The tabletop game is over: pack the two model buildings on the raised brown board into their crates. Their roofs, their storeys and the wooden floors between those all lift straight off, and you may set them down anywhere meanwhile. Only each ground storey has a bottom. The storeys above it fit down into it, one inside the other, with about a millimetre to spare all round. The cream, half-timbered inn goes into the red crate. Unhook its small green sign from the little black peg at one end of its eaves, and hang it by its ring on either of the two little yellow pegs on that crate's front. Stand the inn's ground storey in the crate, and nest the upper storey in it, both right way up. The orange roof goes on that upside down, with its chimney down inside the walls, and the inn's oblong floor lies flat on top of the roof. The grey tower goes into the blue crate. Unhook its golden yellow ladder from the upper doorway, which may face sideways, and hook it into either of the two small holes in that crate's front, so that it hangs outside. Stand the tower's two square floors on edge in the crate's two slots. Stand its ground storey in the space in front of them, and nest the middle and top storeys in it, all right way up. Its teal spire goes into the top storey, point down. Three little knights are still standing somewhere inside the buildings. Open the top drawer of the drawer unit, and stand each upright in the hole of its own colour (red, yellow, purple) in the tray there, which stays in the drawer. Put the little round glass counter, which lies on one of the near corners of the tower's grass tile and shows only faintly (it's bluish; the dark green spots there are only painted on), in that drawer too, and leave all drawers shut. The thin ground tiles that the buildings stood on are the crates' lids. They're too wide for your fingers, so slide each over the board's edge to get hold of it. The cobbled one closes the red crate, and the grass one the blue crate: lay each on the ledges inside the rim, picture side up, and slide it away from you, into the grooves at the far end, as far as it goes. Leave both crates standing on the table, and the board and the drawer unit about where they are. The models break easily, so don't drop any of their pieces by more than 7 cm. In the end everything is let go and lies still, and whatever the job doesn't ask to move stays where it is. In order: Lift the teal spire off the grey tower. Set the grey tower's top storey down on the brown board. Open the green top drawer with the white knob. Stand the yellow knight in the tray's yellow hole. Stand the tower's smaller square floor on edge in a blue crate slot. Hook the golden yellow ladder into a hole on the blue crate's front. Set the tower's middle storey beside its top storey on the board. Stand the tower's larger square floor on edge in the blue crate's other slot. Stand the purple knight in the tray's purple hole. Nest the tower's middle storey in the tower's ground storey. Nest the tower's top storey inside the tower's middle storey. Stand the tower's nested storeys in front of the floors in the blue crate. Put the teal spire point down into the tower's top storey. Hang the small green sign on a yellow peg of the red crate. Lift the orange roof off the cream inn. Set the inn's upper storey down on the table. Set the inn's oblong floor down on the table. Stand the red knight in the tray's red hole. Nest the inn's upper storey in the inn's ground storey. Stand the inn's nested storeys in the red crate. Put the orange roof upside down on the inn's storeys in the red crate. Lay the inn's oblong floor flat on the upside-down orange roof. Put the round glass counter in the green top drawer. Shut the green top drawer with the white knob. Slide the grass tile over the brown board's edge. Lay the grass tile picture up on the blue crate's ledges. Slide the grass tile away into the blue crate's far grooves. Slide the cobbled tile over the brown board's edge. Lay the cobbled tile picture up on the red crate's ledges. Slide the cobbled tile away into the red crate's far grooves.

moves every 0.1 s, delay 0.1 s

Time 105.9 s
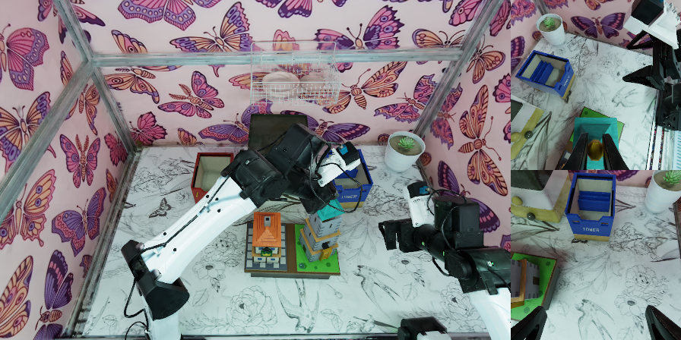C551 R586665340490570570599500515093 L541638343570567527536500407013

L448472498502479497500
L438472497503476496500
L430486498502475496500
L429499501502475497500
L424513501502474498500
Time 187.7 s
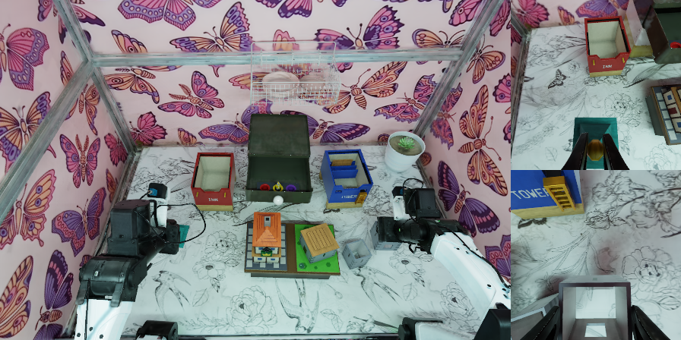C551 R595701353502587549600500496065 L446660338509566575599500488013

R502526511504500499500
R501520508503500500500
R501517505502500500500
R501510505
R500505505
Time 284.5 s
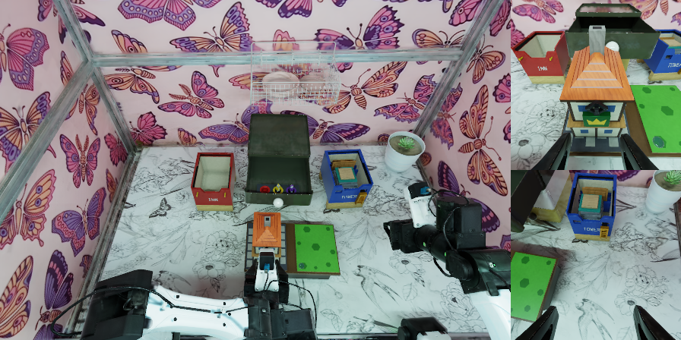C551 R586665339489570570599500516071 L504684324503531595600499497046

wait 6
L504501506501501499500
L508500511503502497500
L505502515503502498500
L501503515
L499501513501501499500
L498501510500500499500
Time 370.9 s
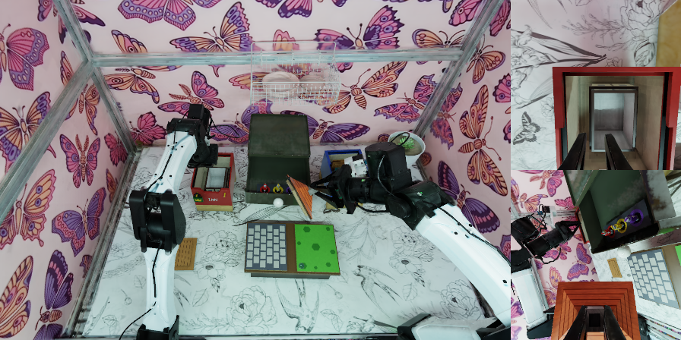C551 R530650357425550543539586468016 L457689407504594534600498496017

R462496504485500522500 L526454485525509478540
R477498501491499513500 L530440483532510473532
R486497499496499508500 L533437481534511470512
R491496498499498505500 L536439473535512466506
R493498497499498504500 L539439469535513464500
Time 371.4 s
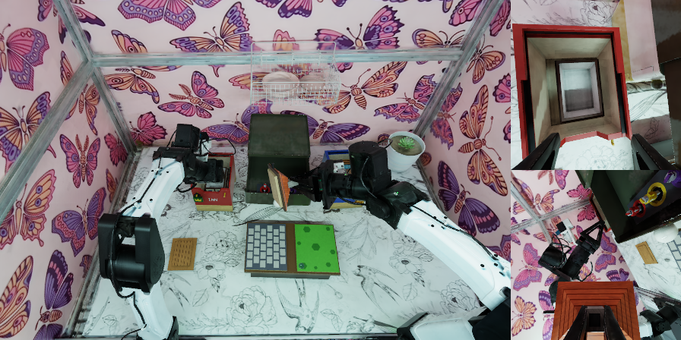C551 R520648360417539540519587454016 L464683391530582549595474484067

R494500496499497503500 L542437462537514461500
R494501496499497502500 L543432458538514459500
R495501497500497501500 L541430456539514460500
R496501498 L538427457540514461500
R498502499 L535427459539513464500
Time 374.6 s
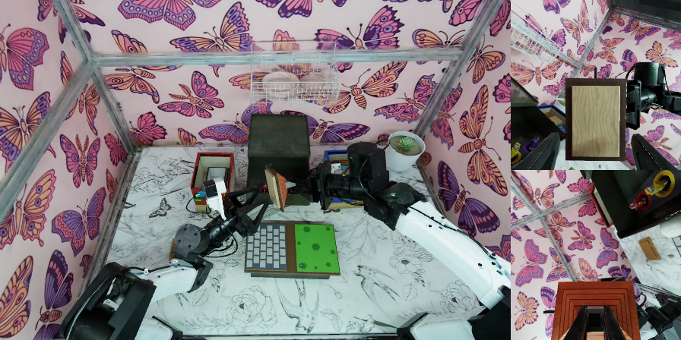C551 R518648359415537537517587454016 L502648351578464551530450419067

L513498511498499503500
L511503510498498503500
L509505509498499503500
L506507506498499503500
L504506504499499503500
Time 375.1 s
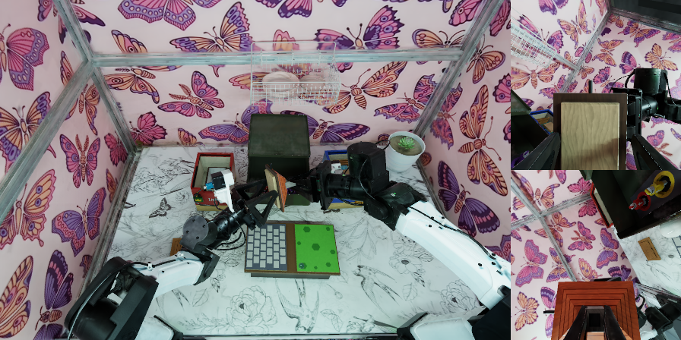C551 R518648359415537537517587454016 L507645354578463551529450419067

L502506503499499503500
L502506503499499503500
L501506503499499503500
L501506503499499503500
L501506502
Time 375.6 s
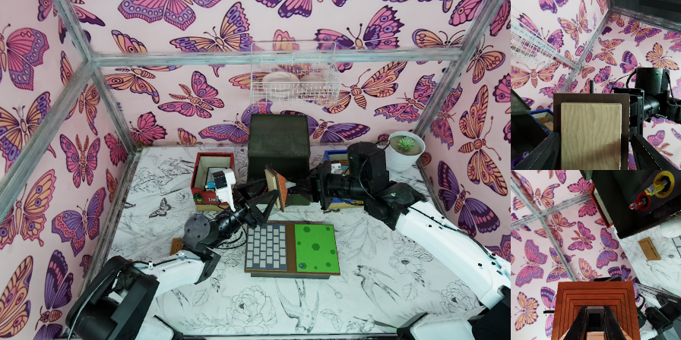C551 R518648359415537537517587454016 L507645354578464551530450419067

L500504501
L500503501
L500503501
L500502501
L500502500
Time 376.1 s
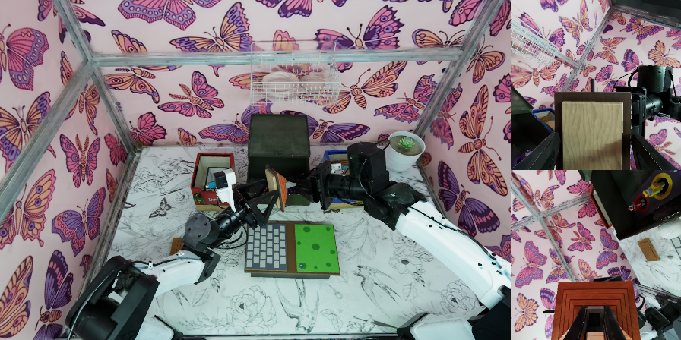C551 R519649359415537538518587454016 L507646354578465552531450419067

R499498500 L500502500
R499498500 L500502500
L500502500
hold
L500502500
L500502500
hold
L501502500
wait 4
R499498499
R499498499 L500501500500500500481
R499498499 L500501500500500500481
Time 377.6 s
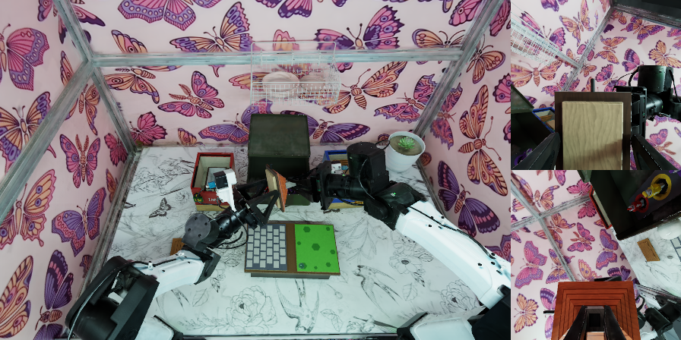C551 R519649359415537538518587454016 L507646354578466552532450419063

R499498499 L500501500500500500489
R500498500 L501500499501501500494
R500498499 L500500499501501500493
R499498499 L500500499501501500493
R500498499
L501500499501501500504
R499498499
R499498499 L501500498500501500490
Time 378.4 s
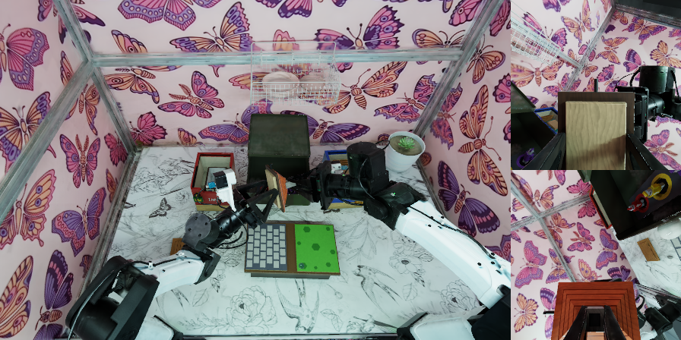C551 R519649359415537538518587454016 L507646355578466553532450420056

R500498499
L501500498500501500504
L500500499
hold
hold
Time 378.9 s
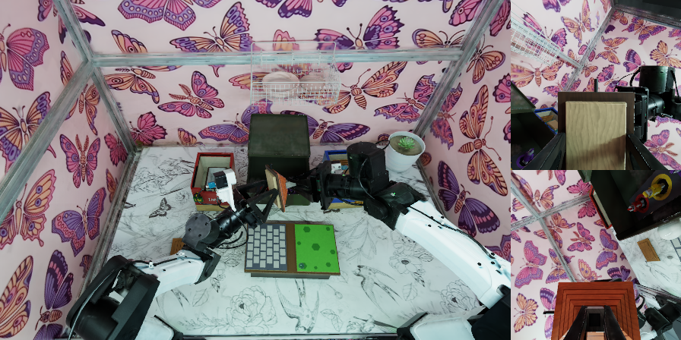C551 R519649359415537538518587454016 L507646355578466553532450420056

hold
L501500498500501500490
hold
L500500499500500500504
hold
R500499500500500501525
R500499500500500501525
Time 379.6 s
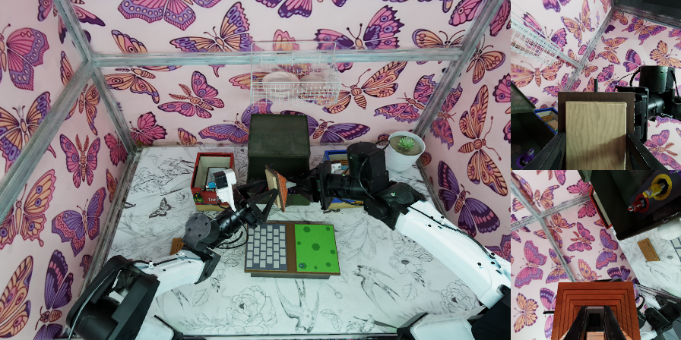C551 R518649359415537537518587454020 L507646355578466552532450420056

R501501501500501500516 L499499500500500500490
R503505502499502498500 L498496501
R503506502499502498500 L498496501501498499504
R503506502499502498500 L498496501
R503505502499502498500 L498496501
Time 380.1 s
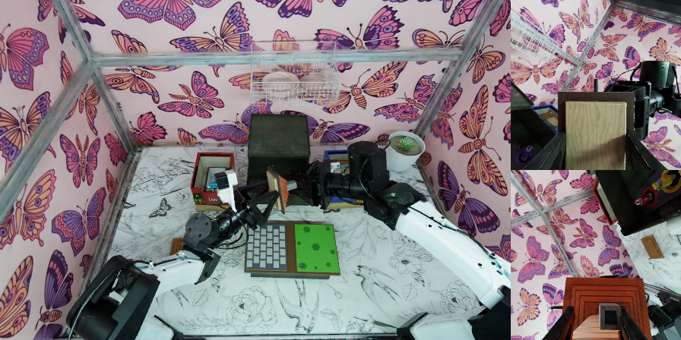C551 R518647359414535536516588455040 L508647354579467551531450419056

R503505502499502498500 L498496501
R503505502499502498500 L498496501
R502505502499502498500 L498496501501499499490
R515505500498500497500 L498496501501499499504
R528504498498499497500 L499497501
R538502498500499496500 L498496500
R542502501501499495500 L498495500501499499490
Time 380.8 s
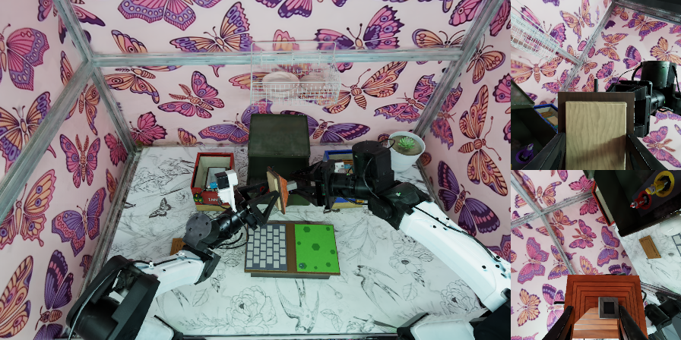C551 R522647359414536537517588455040 L508648354579468552531449420056

R540510498507499489500 L499495500
R538517495512500483500 L499495499501499499504
R540522489519500476500 L490499496500501500500
R545527486523501470500 L481503492499502501500
R551533484525501463520 L475511494495501505490
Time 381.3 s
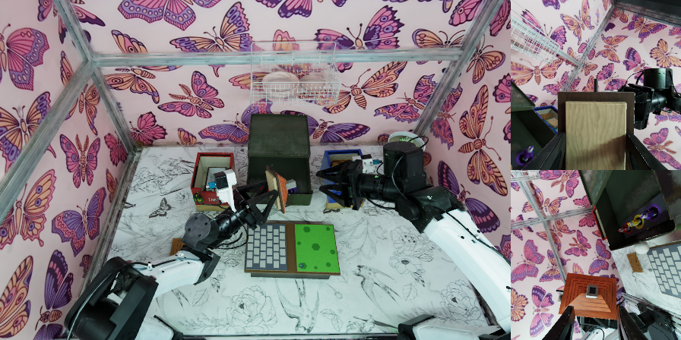C551 R538646357421540546528591469040 L506646354578466552532450420056

R555536485525501459520 L474518499491500508490
R558537484523499455511 L479522508487499512504
R559538484521498452500 L483526516484497516500
R559538483518496450500 L483529525481494521500
R559539482515495448500 L482525532481493523500
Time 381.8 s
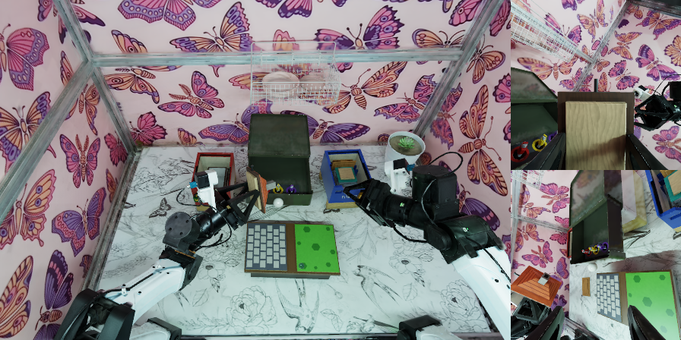C551 R557652350443552564567574499060 L495649356577479560543448426056

R559539481511494447500 L478522537479490527490
R558537480507493447500 L474527539477489529504
R554534482502494451500 L470532541472487532500
R549532483499495456500 L465539543469485534500
R537528488496497468500 L461545545465483536490
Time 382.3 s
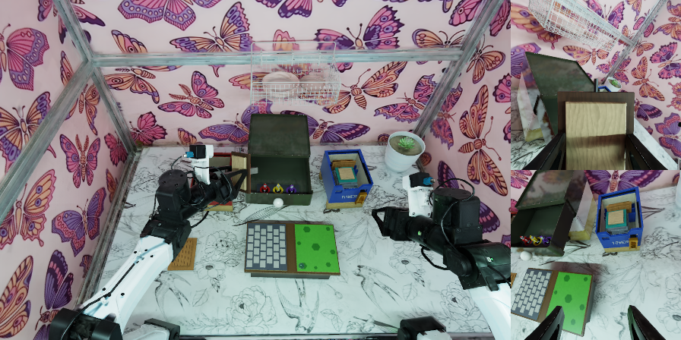C551 R577659343474563573596524514060 L485649372567514573569452445056

R527524491494499477500 L457548541463482537490
R517518495494499486500 L456546536464482536504
R510515497494500492500 L455542531465482535500
R507514497495501496500 L459545527467483534500
R505513498494501497500 L461548525468483534500
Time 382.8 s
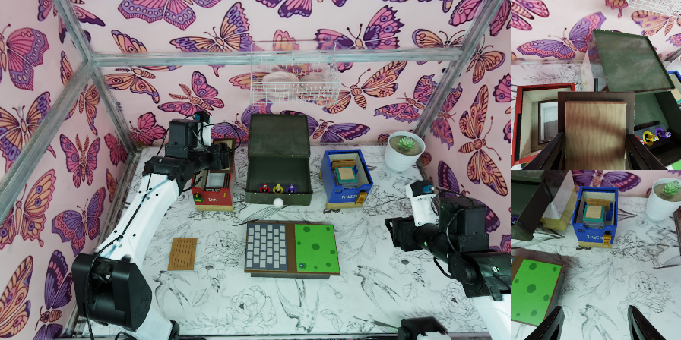C551 R585662340487566574599501516060 L472656393534561572594473478056

R504513498494501498500 L470556521470486529500
R504513499494501498500 L477559518473488524490
R503510499496501499500 L486557510477493516504
R503509499496501499500 L492551506481496510500
R501505500 L495543501484498505500
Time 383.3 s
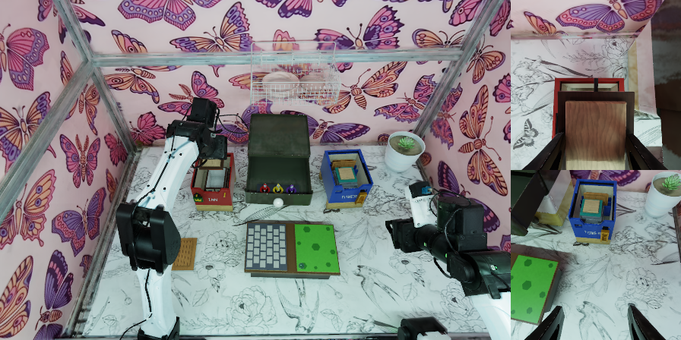C551 R586664339489569572599500516060 L463672406503584554600499497056

L497537501486498503490
L498531500489499502490
L499527500491499501504
R499498500 L499521498493499501500
R499498500 L499515498494499500500
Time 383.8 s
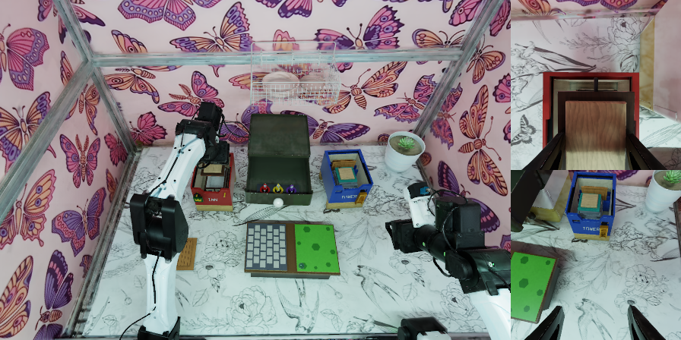C551 R586665339489571570599500515060 L463682408500590544600502497056

R500498500 L499512498495499500500
R500498500 L499510497495499500500
R500498500 L499512497495499500500
L499512497495499500500
L499512497496499500500
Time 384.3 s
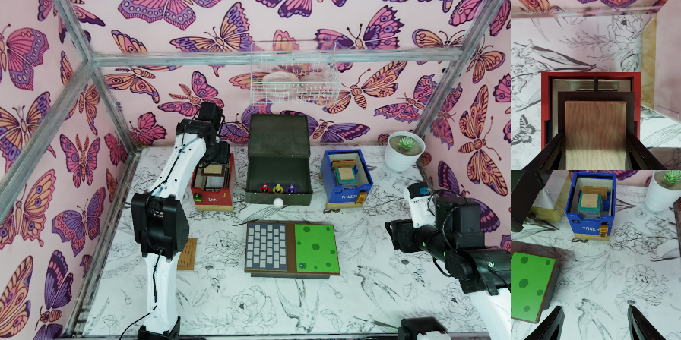C551 R586665339489571570599500515060 L463683408499590543600502497056

L499508497497499500500
L500503498
hold
hold
L500501500500499499490
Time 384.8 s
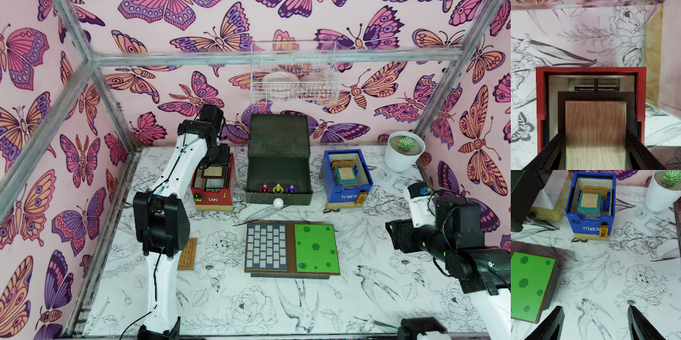C551 R586665339489571570599500515060 L463685407499591540600502497056

L500500500500500500504
L501508504501500499500
L502516507502501499500
L501523506502501499490
L500524504
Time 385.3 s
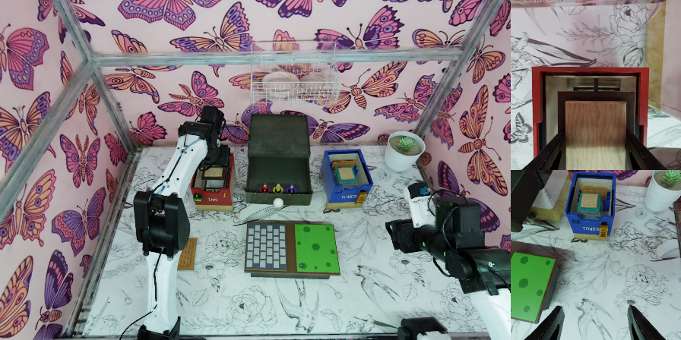C551 R586665339490571570599500515060 L463688407499592540600502498056

L500517505503501499504
L500509506504501498500
L500502506505501498500
L500502503503501499500
L500499501503501499490
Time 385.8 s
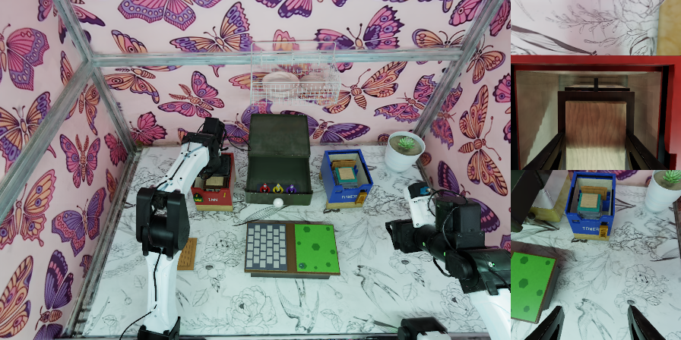C551 R586665339490571570599500515060 L463698407499593538600502498056

hold
L500499498501501500504
L500499498
L500499498
L500499498
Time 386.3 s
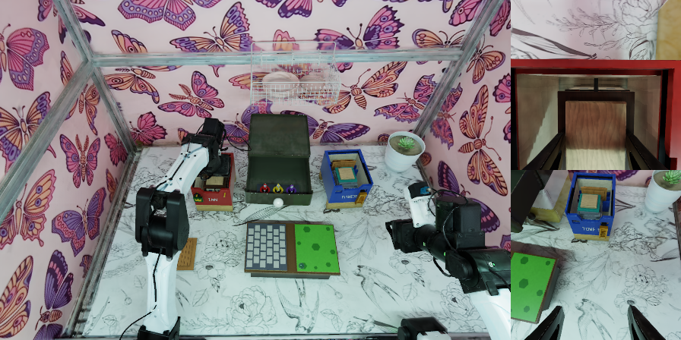C551 R586665339490570570599500515060 L463698408499592539600501498056

L500498499
L500498499
L500498499
L500498499
hold
L500498499500501500490
L500499499500500500504
hold
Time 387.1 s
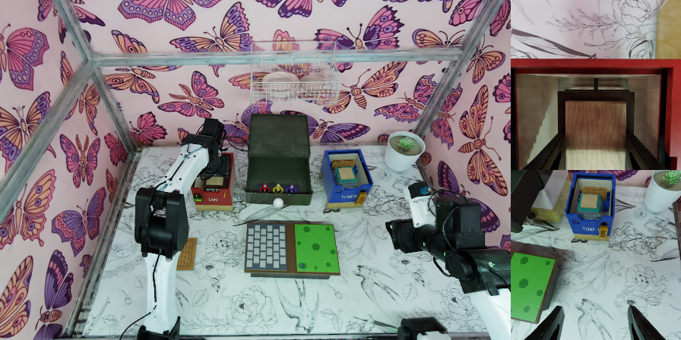C551 R586665339490570570599500515060 L463698408500592540600502497056

hold
L500499499500500500490
hold
L500499499500500500504
hold
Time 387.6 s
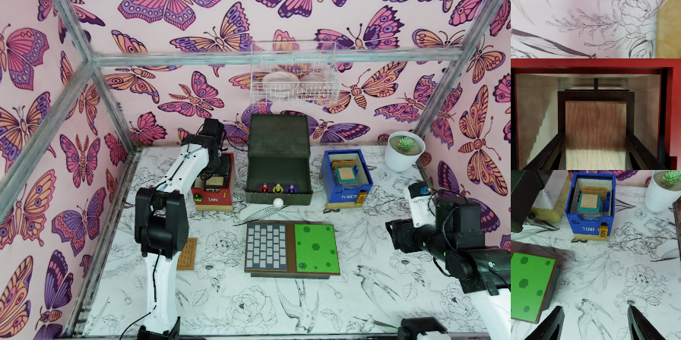C551 R586665339490570570599500515060 L463698408500592540600502497055

L500499499500500500514
L500499500500500500510
L500499500500500500506
hold
hold
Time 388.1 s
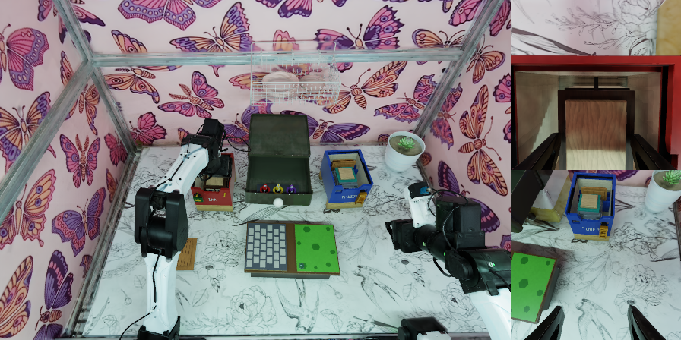C551 R586665339490570570599500515060 L463698407500592539600502497066

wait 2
L499486496498500500500
L498475490496500501500
L499464494
L500463499500500500500
L498473499501500500500
L497488496500500500500
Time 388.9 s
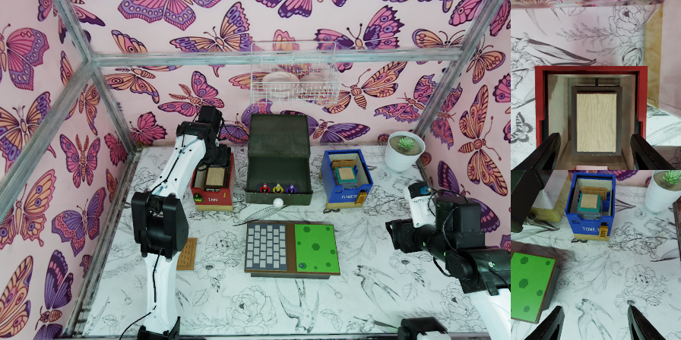C551 R586665339490570570599500515060 L463684407500591541600501497066

L493498490499500500500
L489496488502499500500
L483495480504499499527
L480494478507499499527
L477499468508499499515
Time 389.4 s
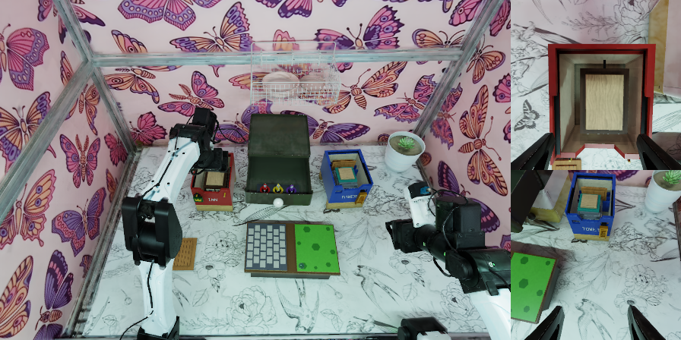C551 R586665339490570570599500515060 L459683399500592539600501498084

L476504461509499499500
L477514451508499499500
L479521449507500499500
L481526446506500499500
L482529445506500499500
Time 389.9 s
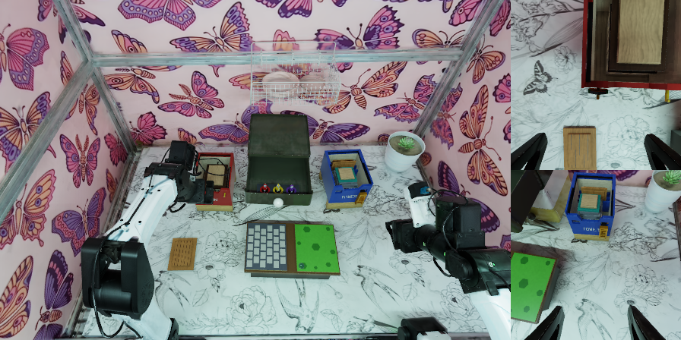C551 R586665339490570570599500515060 L448689373499591541600501500092

L484526451505500499500
L485522458505500499500
L488520471506501499500
L489523477506501500500
L493529490506501500500
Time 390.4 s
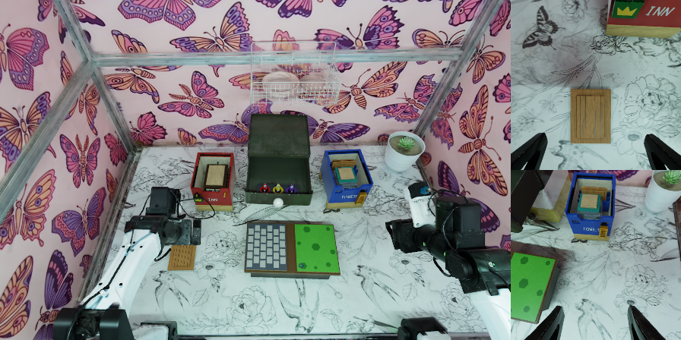C551 R586665339490570570599500515060 L441700349499590543600501502092

L495534501505500500500
L498532507502500500500
L499528507500500500500
L500517509
L500510508
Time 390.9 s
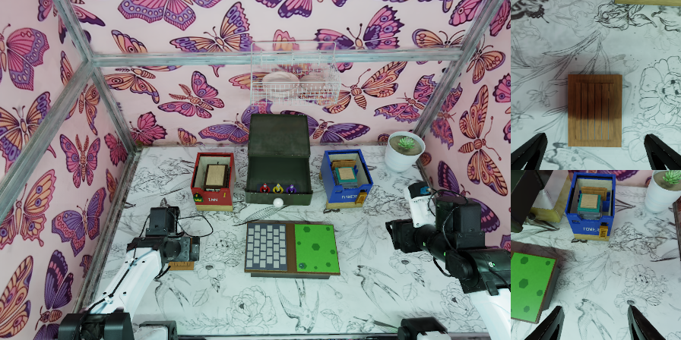C551 R586665339490570570599500515060 L439712345498590543600501502092

L500505507
L500504506
L500505504
L500505502
L500503501
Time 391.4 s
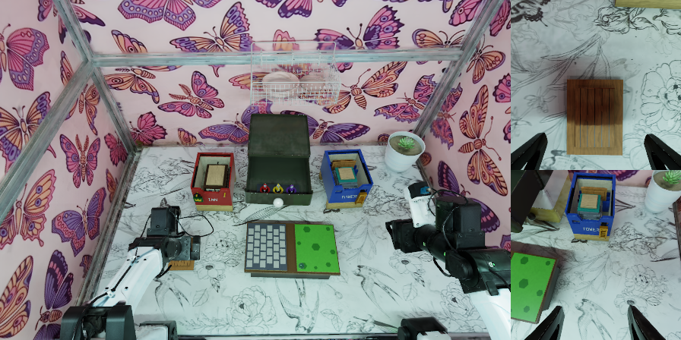C551 R586665339490570570599500515060 L439713346498590544600501502092

hold
hold
hold
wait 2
L499510506503500499500
L497519512505500499500
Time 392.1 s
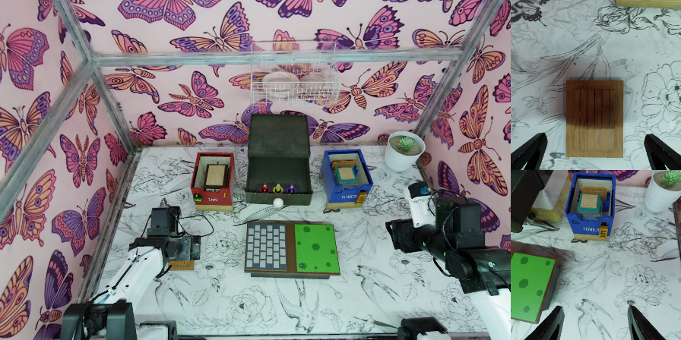C551 R586665339490570570599500515060 L439713347499590544600501502092

L497526511504500499500
L499524511503500500500
L500517510503500500500
L501513507502500500500
L501507505
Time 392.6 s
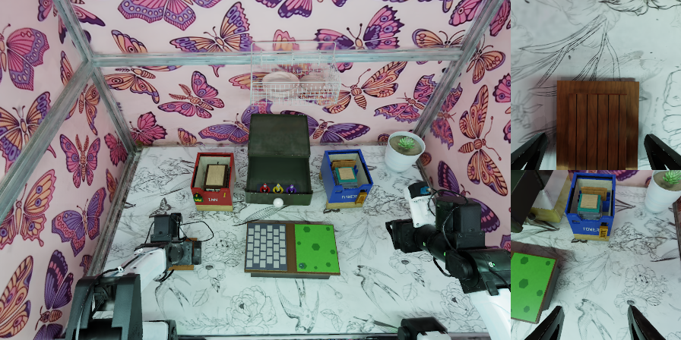C551 R586665339490570570599500515060 L438724347499590543600500503092

L501502504
L501499503
hold
hold
hold
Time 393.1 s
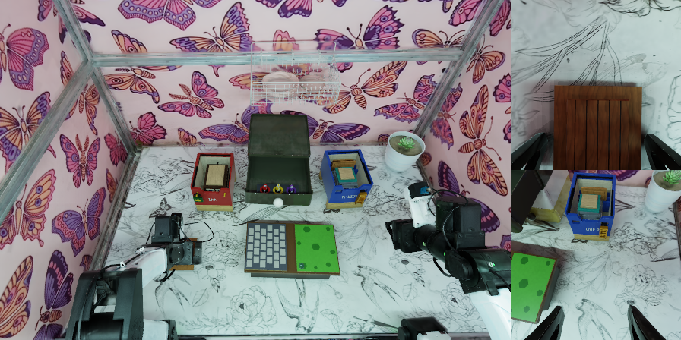C551 R586665339490570570599500515060 L438726348499590544600500503092

L501500500500500500482
L501500500500500500482
L500500500500500500490
L500500500500500500494
L500500500500500500494
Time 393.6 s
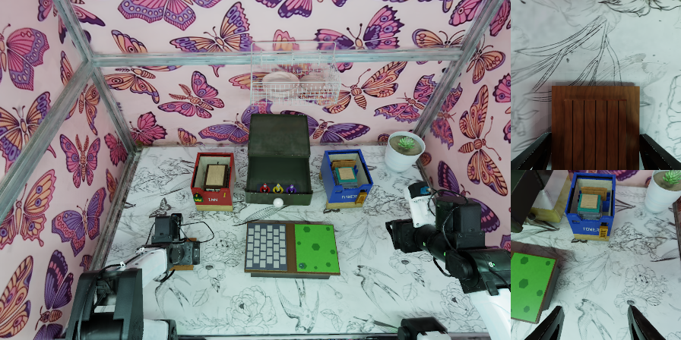C551 R586665339490570570599500515060 L438726348499590544600500502080

L500500500500500500494
L500500500500500500504
hold
L500497500
L500494500501500500500
L501488498
L502482496499500500500
L504477497
L505473500496499500500
L509460506496499500500
L511448508495499500500
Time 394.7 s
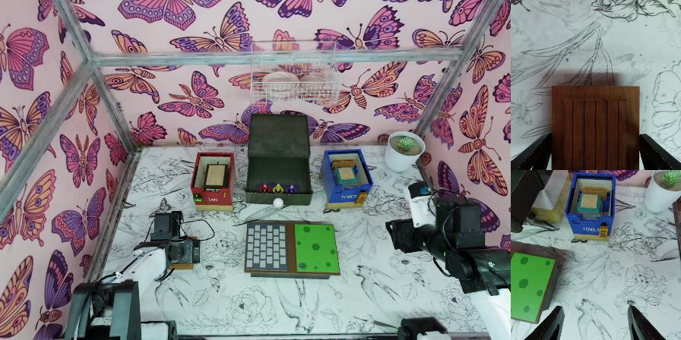C551 R586665339490570570599500515060 L440720348500590543600499501080

L514434514497498501500
L515427516497498501500
L517429526497498501500
L518437535497498501500
L519458548496498502500
